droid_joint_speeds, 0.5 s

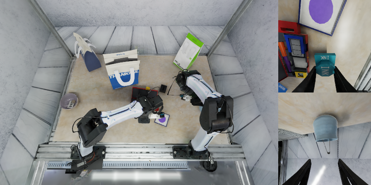R joints 9 110 82 -92 51 -47, 278 -395 148, -21 -81 -55, 95 -30 9, 65. L joints -60 116 89 -61 2 33, 198 -31 57, 0 -4 -100, -100 3 0, 40. Camera 0 0 850, 43 0 -90, 0 -100 0

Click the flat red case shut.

[-0.10, -0.13, 0.00, 0.14, -0.49, 0.40, 0.41, 0.32, 0.22, 0.33, -0.14, -0.02, 0.50, 1.00]
